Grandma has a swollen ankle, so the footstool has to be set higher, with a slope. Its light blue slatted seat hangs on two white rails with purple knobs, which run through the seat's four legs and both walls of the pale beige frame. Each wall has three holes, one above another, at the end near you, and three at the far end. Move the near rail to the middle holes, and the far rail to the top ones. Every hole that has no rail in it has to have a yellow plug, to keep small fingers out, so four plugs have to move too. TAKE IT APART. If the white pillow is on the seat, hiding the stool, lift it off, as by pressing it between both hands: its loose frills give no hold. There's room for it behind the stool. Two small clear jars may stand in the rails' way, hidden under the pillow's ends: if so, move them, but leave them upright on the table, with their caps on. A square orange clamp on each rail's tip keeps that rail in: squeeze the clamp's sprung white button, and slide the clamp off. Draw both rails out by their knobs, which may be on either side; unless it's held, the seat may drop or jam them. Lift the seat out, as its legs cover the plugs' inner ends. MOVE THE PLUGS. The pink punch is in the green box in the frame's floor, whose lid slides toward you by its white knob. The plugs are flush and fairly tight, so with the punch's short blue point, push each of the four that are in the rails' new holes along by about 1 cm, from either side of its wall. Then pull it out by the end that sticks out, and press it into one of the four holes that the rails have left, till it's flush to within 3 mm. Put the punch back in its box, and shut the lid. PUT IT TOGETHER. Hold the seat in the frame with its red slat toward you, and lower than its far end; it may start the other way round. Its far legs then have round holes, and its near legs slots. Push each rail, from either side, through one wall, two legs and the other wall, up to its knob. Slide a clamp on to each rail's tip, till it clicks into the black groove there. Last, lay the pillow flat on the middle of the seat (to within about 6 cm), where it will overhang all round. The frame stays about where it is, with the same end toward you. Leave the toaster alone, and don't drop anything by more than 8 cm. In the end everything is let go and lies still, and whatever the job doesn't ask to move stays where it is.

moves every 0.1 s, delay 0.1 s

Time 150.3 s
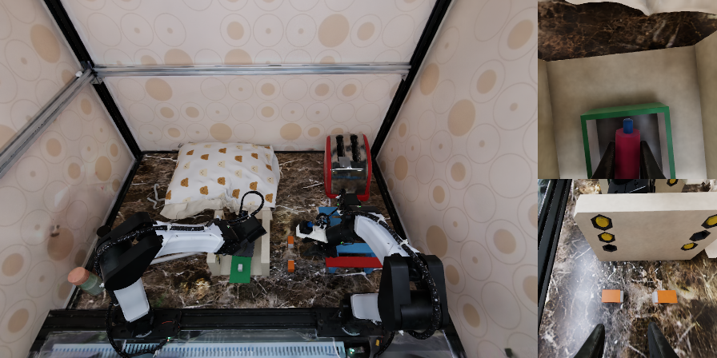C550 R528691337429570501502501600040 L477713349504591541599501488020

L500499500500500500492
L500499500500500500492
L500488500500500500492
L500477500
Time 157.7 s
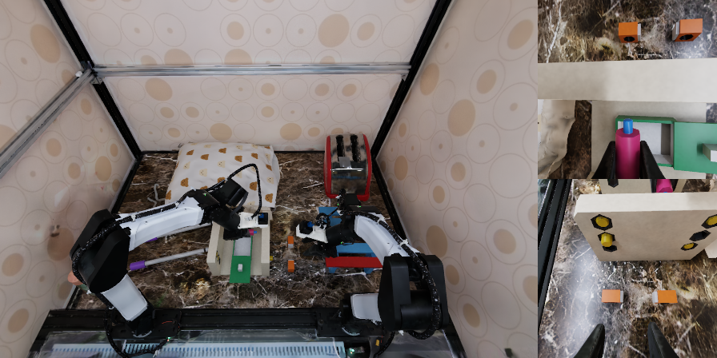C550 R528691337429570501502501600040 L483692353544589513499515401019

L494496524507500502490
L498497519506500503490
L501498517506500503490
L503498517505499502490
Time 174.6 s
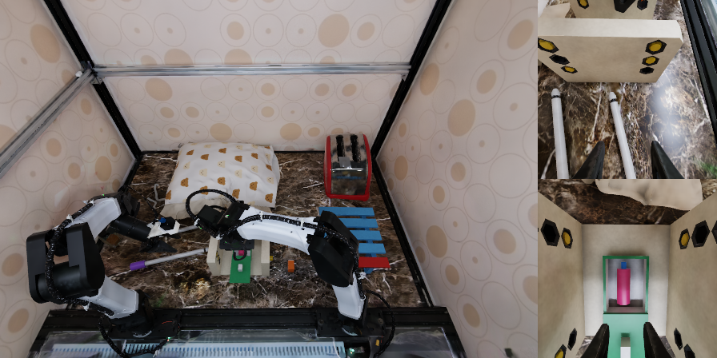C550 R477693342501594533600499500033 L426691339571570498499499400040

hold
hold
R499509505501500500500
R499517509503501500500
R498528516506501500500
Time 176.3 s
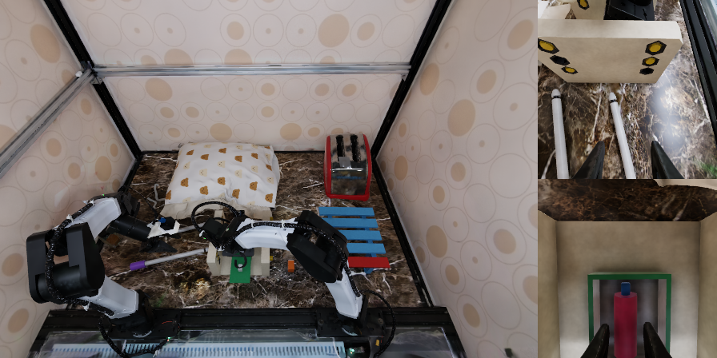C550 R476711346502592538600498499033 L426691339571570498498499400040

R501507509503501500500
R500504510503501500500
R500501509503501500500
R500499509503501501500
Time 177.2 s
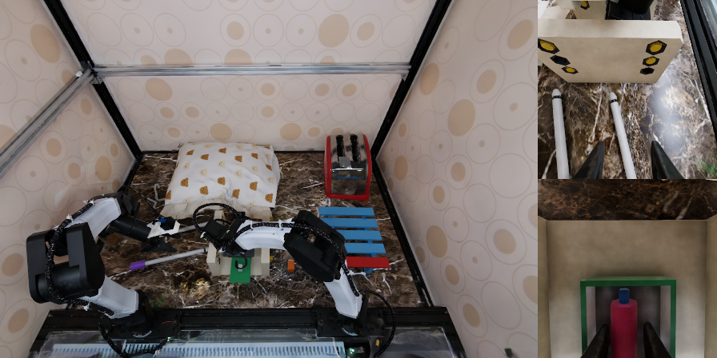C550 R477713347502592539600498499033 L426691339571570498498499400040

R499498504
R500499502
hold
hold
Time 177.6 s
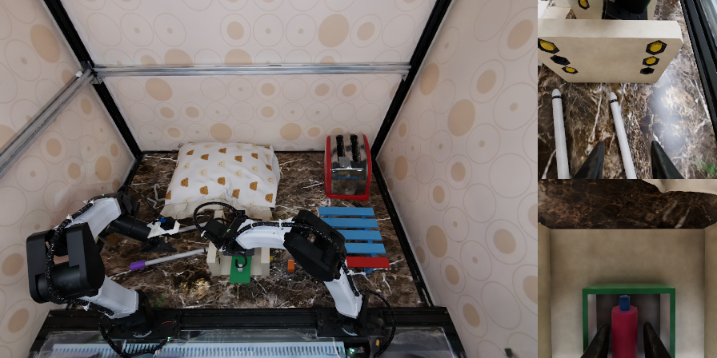C550 R476713349502591541600498499033 L426691339571570498498499400040

R500499499500500500492
R500499499500501500492
R500499499500501501484
R500499499500501501484
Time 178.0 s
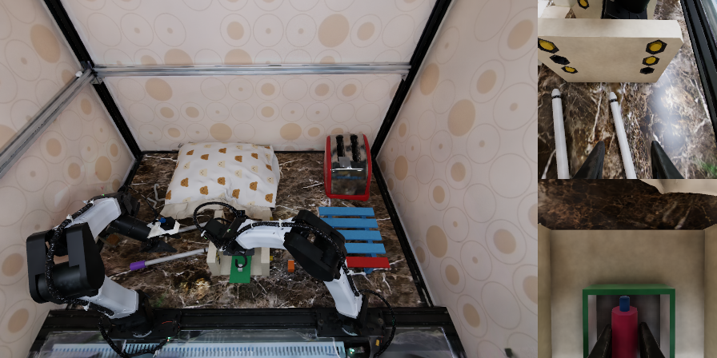C550 R477713349502591541600498499022 L426691339571571498498499400040

R500499499500500500487
R500500499500500500488
R500500499500500500492
R500499499500500500492
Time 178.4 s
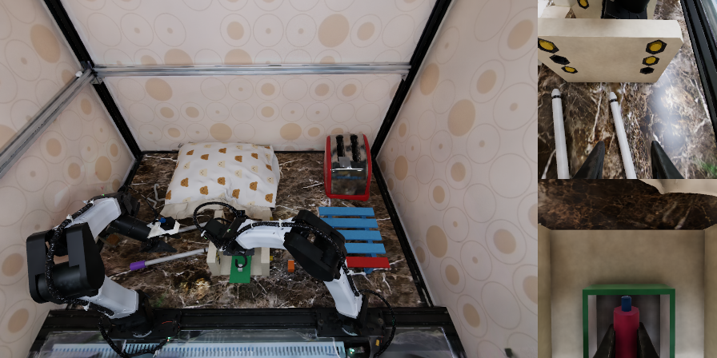C550 R477713349502591541600498499019 L426691339571571498498499400040

R500488500500500500492
R500477500
R500466499500497501490
R497456499500494502490
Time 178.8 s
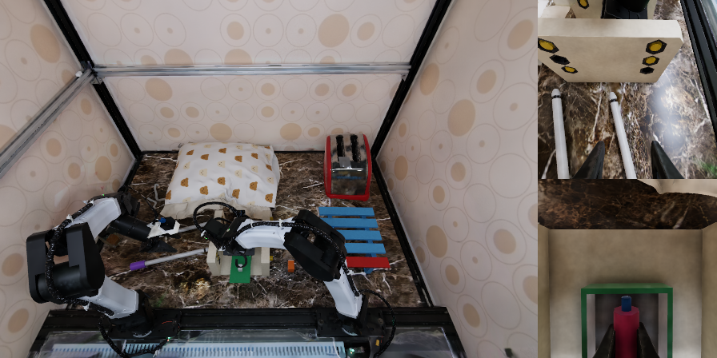C550 R477712349503591540600497499019 L426691339571571498498499400040

R496460496501487503490
R494468493500480503490
R495480489499475502490
R496490487498472501490
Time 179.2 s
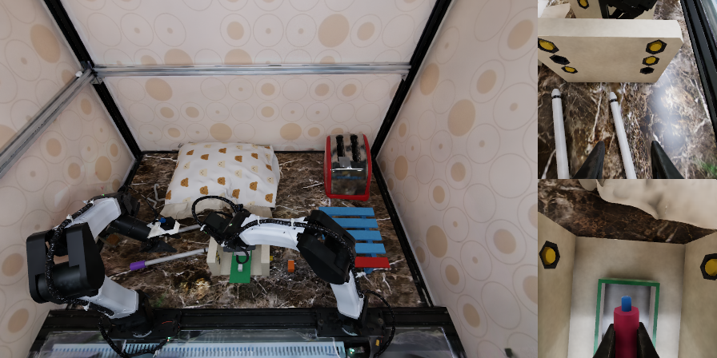C550 R477703348498591542600497509019 L426691339571571498498499400040

R493493486498470502490
R489491487499469503490
R486488489499469505490
R485486489500469506490
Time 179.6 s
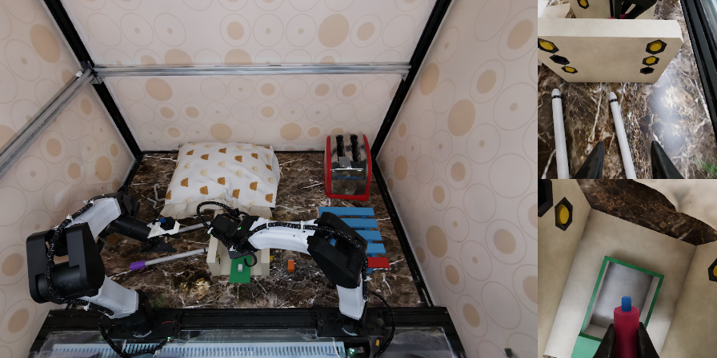C550 R479704344491592538594495534019 L426691339571571498498499400040

R485486489499469506490
R486487489499469506490
R486487489499469506490
R487488488499469506490
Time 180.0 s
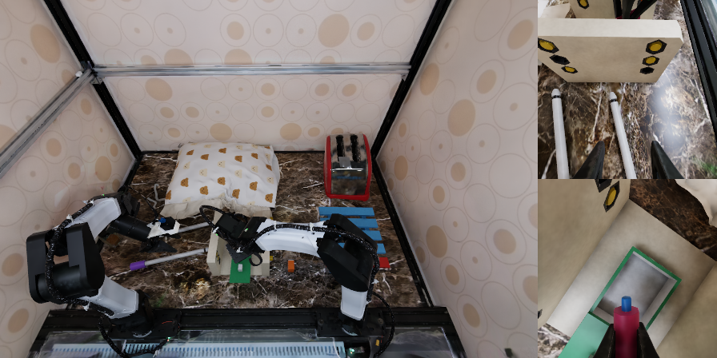C550 R477703341481593533581496558019 L426691339571571498498499400040

R487487487499468506490
R487486487500468506490
R487486487500468506490
R487486486499468506490
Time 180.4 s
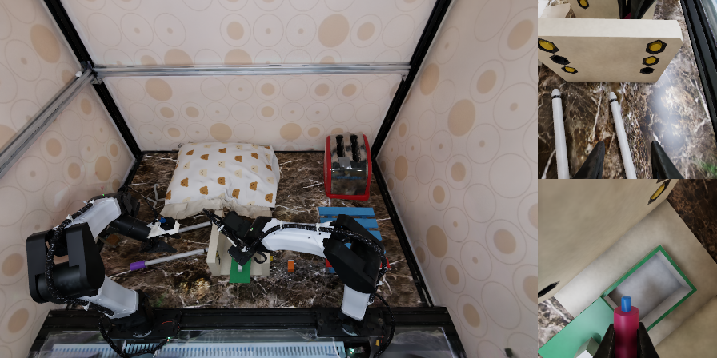C550 R477702338474593525563497578019 L426691339571571498498499400040

R487487486499468507490
R488487485499468507490
R489486484499468507490
R489486484499468507490
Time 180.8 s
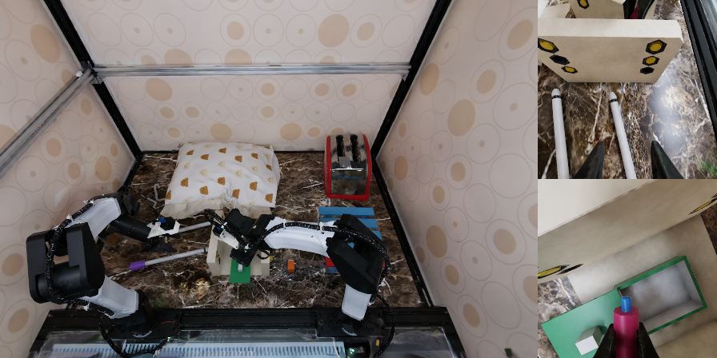C550 R476702336468593516540498592019 L426691339571571498498499400040

R490486484498469506490
R491486483498469506490
R487485485498475506490
R482484488498480506490
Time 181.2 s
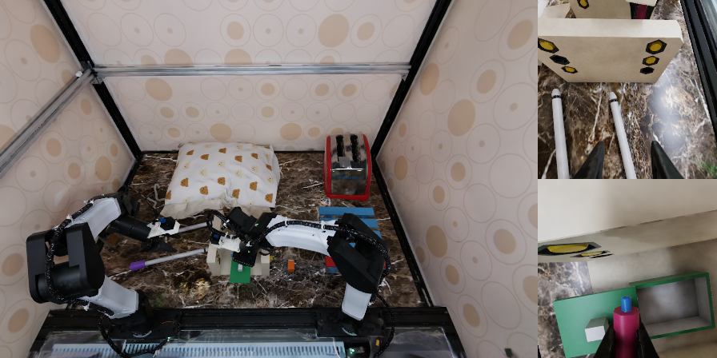C550 R476702333465593507515498599019 L426691339571571498498499400040

R480485491498486506490
R480489493497490505490
R483494492496493504490
R483496491496494503490
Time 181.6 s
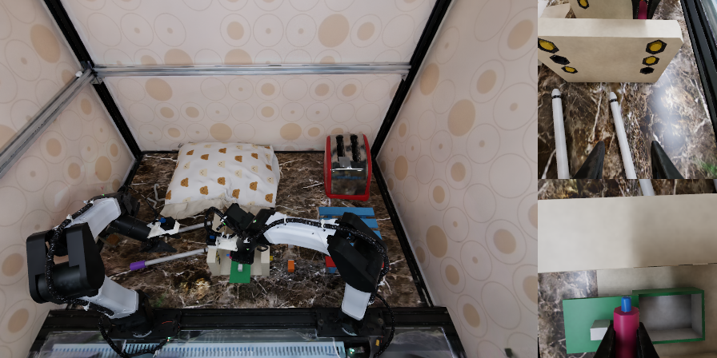C550 R473699333462592504505497600019 L426691339571571498498499400040

R482494491496495504490
R482493490496495504490
R485493491496495504490
R488494491496496504490
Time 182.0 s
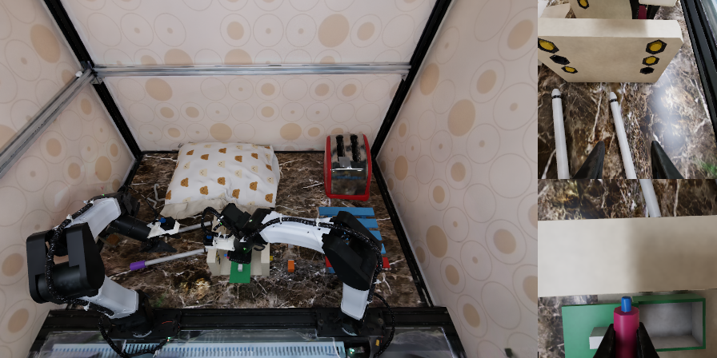C550 R471699333462593504504498600019 L426691339571571498498499400040

R489494491496496504490
R490494490496496504490
R490494490496496504490
R491495492497496504490
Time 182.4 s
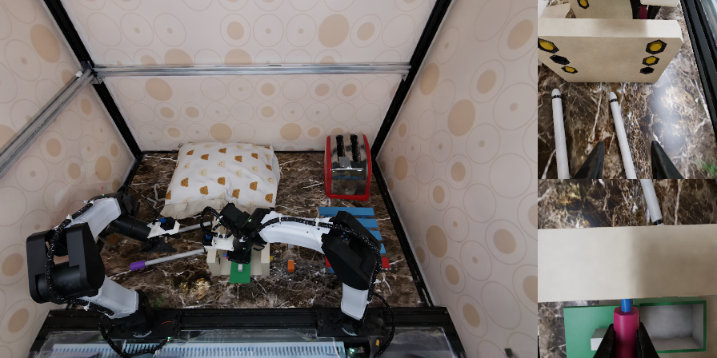C550 R470699333462592503503499600019 L426691339571571498498499400040

R493496494498497503490
R496498497
R498499499
hold
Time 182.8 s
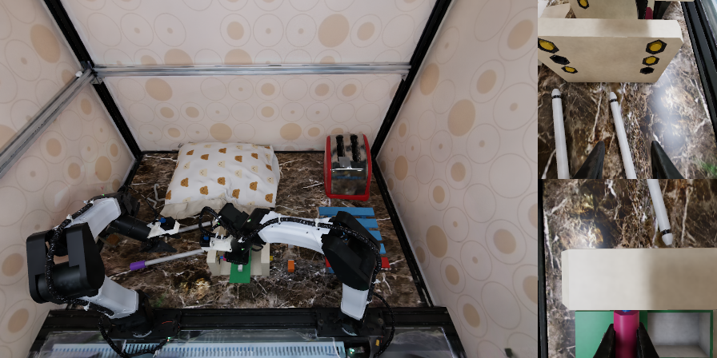C550 R468698331459591499501501600019 L426691339571571498498499400040

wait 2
R493498502501500501490
R487496502501500503490
R481494503501499505490
R479492502502500506490
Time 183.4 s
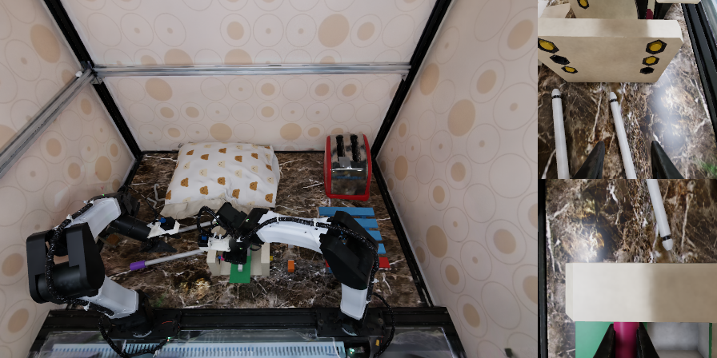C550 R466697331458591499500501600019 L426691339571571498498499400040

R478491503502500507490
R478490504502500508490
R480490505502501507490
R481490505502501507490
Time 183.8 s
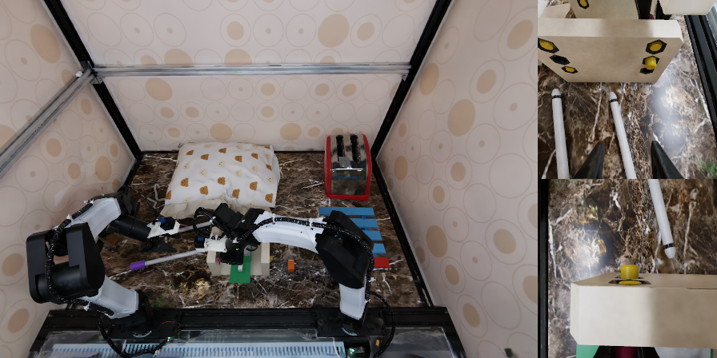C550 R464698330458591498498501600019 L426691339571571498498499400040

R482491505502501507490
R482491505503501507490
R495496504502501503490
R507501503501502499490
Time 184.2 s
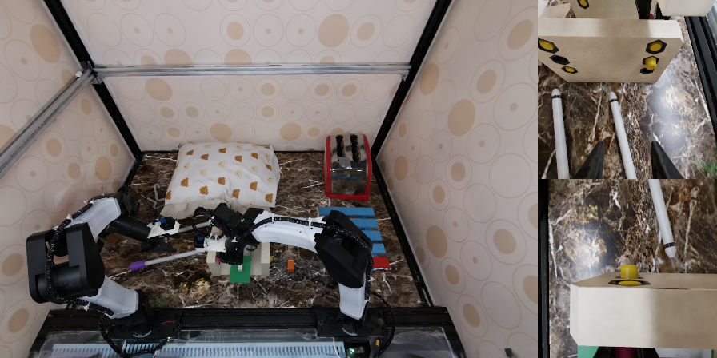C550 R464698330459591498499502600019 L426691339571571498498499400040

R515501503
R522501503
R528501503
R531497504
R526494519504501500490
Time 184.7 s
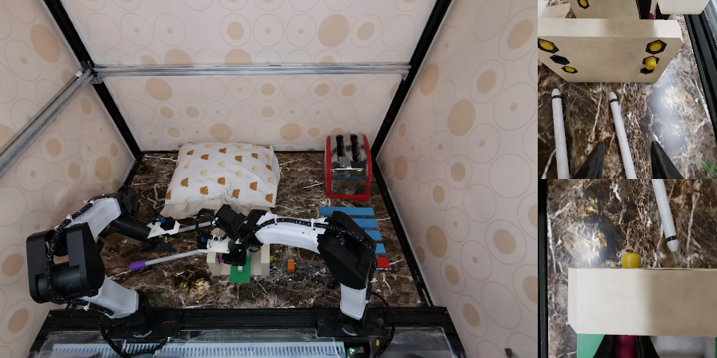C550 R467699330459591498499502600019 L426691339571571498498499400040

R519490533508501500490
R514491529507501500490
R510488534509501500490
R508488540511500499490
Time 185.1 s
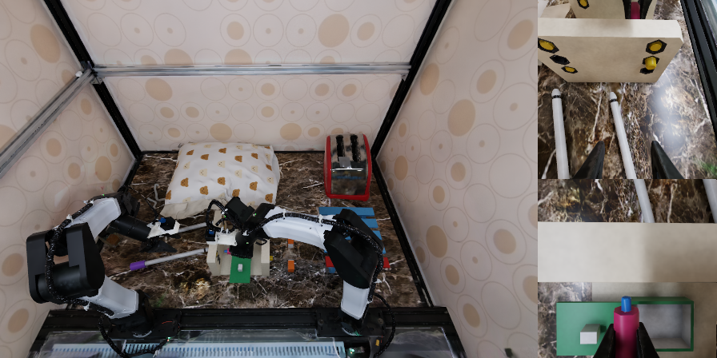C550 R471698336458591501500499600019 L426691339571571498498499400040

R508488548513501498490
R511495540510501497490
R513500537509501495490
R513500534508501495490
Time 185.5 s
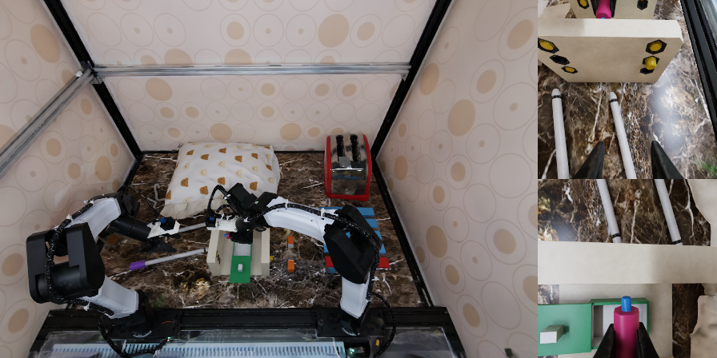C550 R470693348455589511500488599019 L426691339571571498498499400040

R511498536509501496490
R513497534508502496490
R513500523506502496490
R508501519505502496490
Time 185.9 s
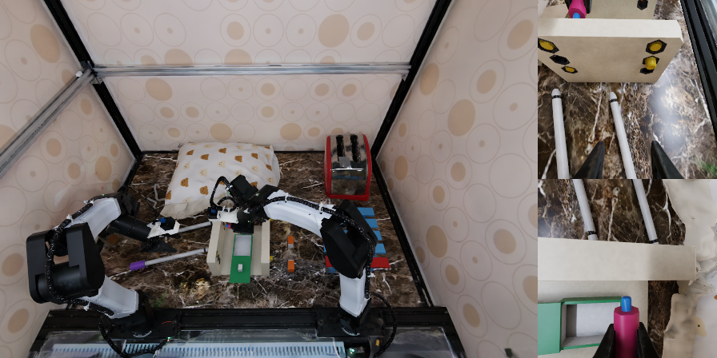C550 R470691356456588516499481598019 L426691339571571498498499400040

R504502517504502496490
R502501518504502497490
R504501515503502497490
R505502511502503496490
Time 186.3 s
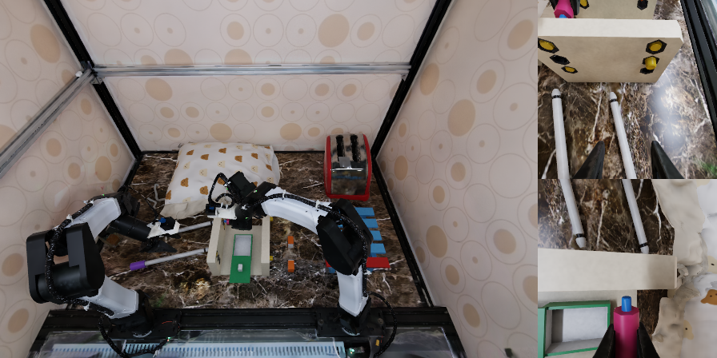C550 R468691360456588519498478597019 L426691339571571498498499400040

R504502509502503496490
R503503508502503496490
R504505506501503496490
R504506504500503496490
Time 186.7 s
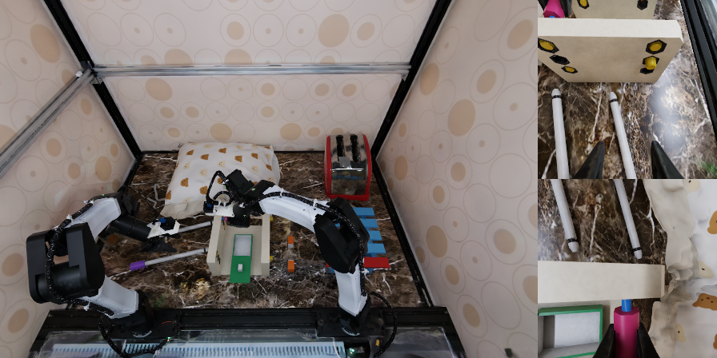C550 R467690363455587521499476597019 L426691339571571498498499400040

R505505503500503496490
R505503502500502497490
R505502501500502497490
R505502501500502497490
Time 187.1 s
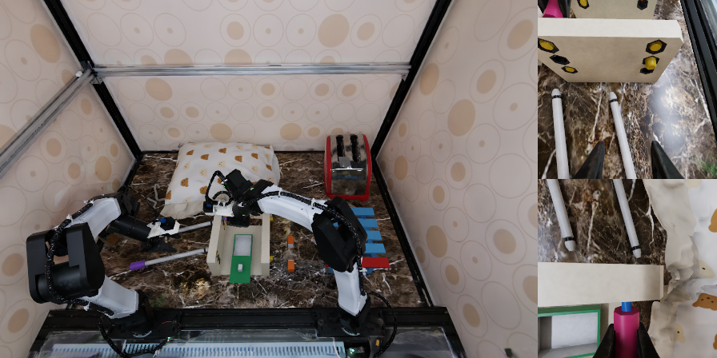C550 R467691363457588521499476597019 L426691339571571498498499400040

R505502501500502498490
R505503501
R505503501
R505503500
